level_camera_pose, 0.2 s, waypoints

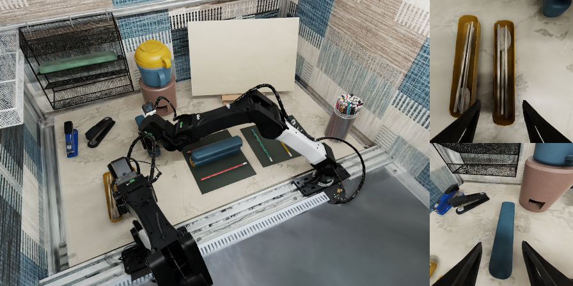R -232 750 737, -52 47 71, 82 2 58, 66. L -248 807 488, -20 88 44, 92 1 40, 67. Camera 851, 0 74 67, 100 0 0
R442687434448547571582502558066 L438702372480588544592501540067

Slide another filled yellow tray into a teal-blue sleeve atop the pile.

R441690435457542580589505546066 L438702372480588543591501540068
